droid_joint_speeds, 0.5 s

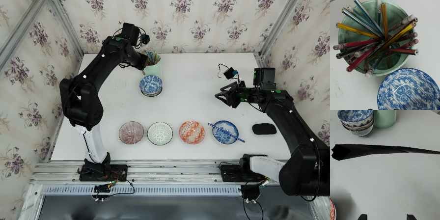R joints -2 65 49 -32 -39 -35, 293 -200 188, 52 62 -58, 76 -65 -1, 37. L joints -18 109 103 -53 4 9, 453 145 199, 49 -23 -84, -47 -88 -3, 17. Camera -179 29 818, 52 1 -85, 0 -100 -1

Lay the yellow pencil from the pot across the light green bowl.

[0.00, 0.00, 0.00, 0.00, 0.00, 0.00, 0.59, 0.03, 0.09, 0.13, -0.01, 0.04, 0.00, 0.81]
